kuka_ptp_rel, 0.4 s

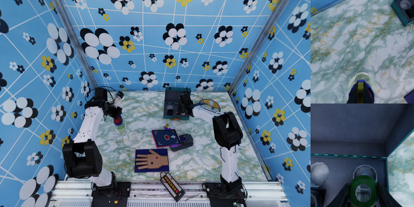R joints 23 123 87 -15 16 19, 522 -136 60, 66 -2 -75, -3 -100 0, 45. L joints 7 89 78 -49 20 31, 387 292 190, 50 -28 -82, -50 -87 -1, 8. Camera -119 67 883, 64 0 -77, 1 -100 0

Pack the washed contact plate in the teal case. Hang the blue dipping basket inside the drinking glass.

R: PTP_REL {A1 0.03, A2 0.27, A3 0.29, A4 0.04, A5 0.12, A6 0.03}
R: GRIP(0.0)
L: PTP_REL {A1 0.00, A2 0.37, A3 0.14, A4 -0.30, A5 0.17, A6 0.16}
L: GRIP(0.0)
